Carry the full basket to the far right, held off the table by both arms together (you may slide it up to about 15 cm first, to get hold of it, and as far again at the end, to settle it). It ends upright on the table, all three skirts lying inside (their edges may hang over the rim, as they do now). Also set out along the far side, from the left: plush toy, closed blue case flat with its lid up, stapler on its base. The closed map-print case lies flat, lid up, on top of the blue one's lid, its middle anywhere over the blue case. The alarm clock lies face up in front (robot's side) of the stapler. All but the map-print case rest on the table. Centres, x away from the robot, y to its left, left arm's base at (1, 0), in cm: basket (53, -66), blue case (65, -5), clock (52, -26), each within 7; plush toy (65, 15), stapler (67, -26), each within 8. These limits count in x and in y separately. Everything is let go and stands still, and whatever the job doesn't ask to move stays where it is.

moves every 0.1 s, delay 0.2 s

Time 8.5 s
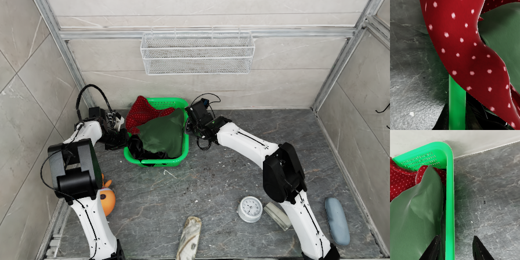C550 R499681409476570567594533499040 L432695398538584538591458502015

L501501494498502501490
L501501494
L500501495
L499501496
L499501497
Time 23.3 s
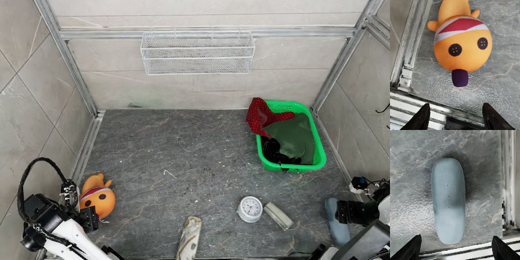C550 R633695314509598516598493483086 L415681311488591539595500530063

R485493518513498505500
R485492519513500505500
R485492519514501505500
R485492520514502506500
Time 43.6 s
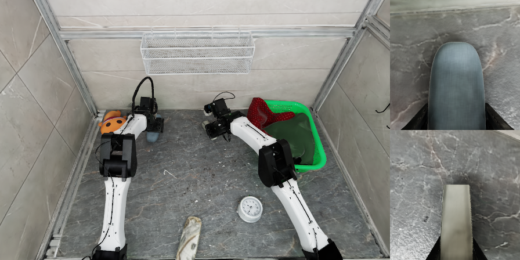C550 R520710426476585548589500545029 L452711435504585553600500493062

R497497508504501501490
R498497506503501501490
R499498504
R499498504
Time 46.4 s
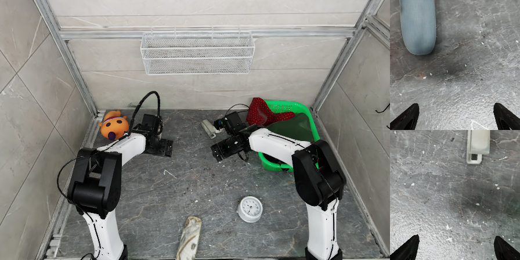C550 R532697387478589540586499550092 L465697386508588546599499484091

R515486449501496501500 L517494426504497499500
R519487442500495500500 L515496424503497500496
R519485444500495500500 L514498424502496500500
R517487450500496501500 L513500422501495501500
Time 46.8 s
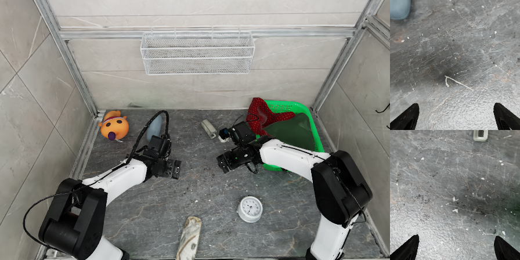C550 R537695372477589539585499553092 L475694361512586549598499479090

R516491455499496500500 L509504420499494501500
R520495450498496499500 L505507419498493502500
R524498443497496498500 L501509420498491503500
R531498431496495498500 L499510423498490504500
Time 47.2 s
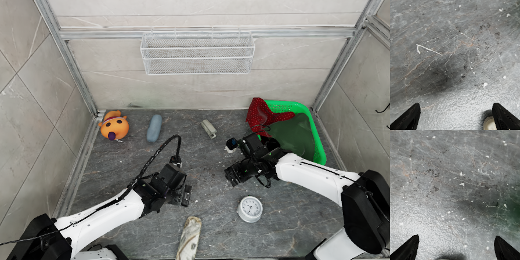C550 R543691357475589539583499556092 L488691332519585550595496470088

R536497425495495497500 L496510427499489505500
R536499429495495497500 L490509439501487505500
R535502433494495497500 L489505451503486504500
R530506445494496496500 L490501469504486503500
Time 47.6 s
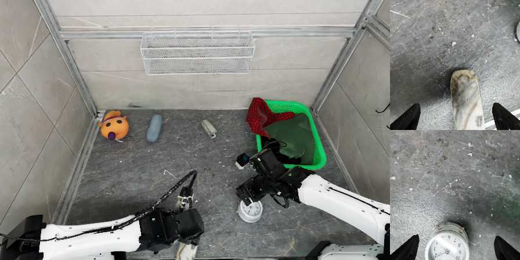C550 R552688337473589538580499560092 L494693305519587545594497466088

R527508452493497495500 L490498480505487502500
R518509466493498496500 L490498488505488501500
R514510477494499496500 L489498491505491502500
R510510485495500497500 L489499497505493502500
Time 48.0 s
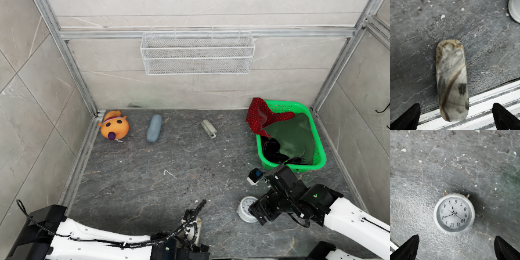C550 R557687327473590535578499562092 L496693296517587546596497471088

R508509488496500498500 L488499504506494502500
R507508490497499498500 L487499508506495503500
R506507490497499498500 L487498509506496503500
R505505492 L488499509506497503500
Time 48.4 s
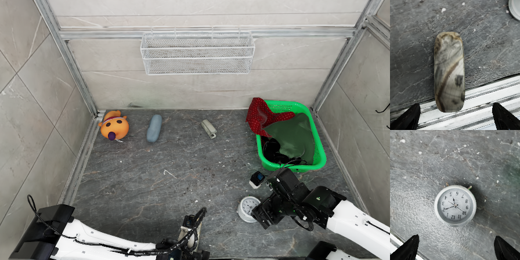C550 R559689325475591533578499562092 L496693293516587547597496475088

R502502495 L489498509505497503500
R501501497 L490499507505498503500
L492500505503499503500
L495501503
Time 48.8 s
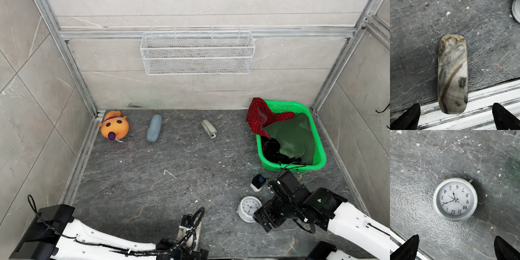C550 R560690323476592531578499562092 L494692294513585550597499477088

L497501501
L498502501
L498502500
L499502500
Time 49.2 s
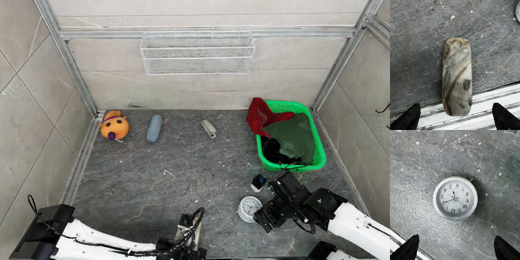C550 R560690323476592531578499562092 L494692295512585551597500477088

L499502500
hold
hold
hold
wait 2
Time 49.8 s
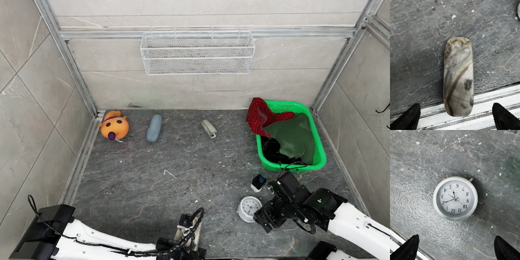C550 R560690323476592531578499562092 L493692295511585552597501477088

R498513502 L504509505
R496526503 L507519510
R493540507 L510529517
R489543512 L515534519
R483531521504501503500 L517531517499502497500
R477517528506501505500 L519528515499503496500
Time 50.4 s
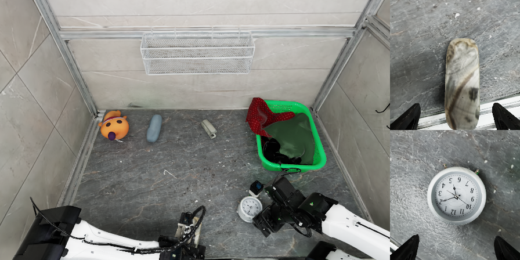C550 R561702321480594527577499563092 L493700300508585552598504479088

R473506534507501506500 L518524513499503495500
R473503533506501506500 L517523512498503495500
R479497527505501505500 L515515507498503496500
R483491521505502505500 L514507502498503496500
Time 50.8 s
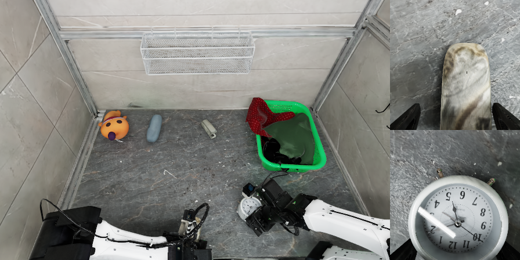C550 R556711327479594527577499564092 L494710306508585553598504479088

R488489516505502505500 L512502499498503496500
R492492511503502503500 L508501498498502497500
R494494509502502502500 L505502498
R495494508502502502500 L504502498
